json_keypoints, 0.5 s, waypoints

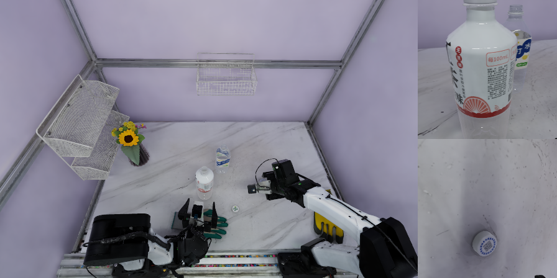R 290 -194 89, 53 18 -83, 83 12 55, 59. L 184 86 132, 98 -16 -8, -16 -99 -1, 94. Camera -114 67 882, 64 -2 -77, -1 -100 1
{"right": {"points": [226.4, -215.4, 188.3, 257.2, -198.6, 66.9, 322.6, -189.4, 110.6]}, "left": {"points": [66.1, 105.5, 141.9, 175.0, 30.2, 131.6, 193.3, 142.8, 132.7]}}

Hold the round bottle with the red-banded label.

{"right": {"points": [222.2, -210.8, 197.5, 248.7, -193.8, 75.3, 314.5, -181.7, 116.5]}, "left": {"points": [65.2, 100.5, 133.3, 175.6, 27.4, 122.6, 191.5, 140.3, 123.2]}}
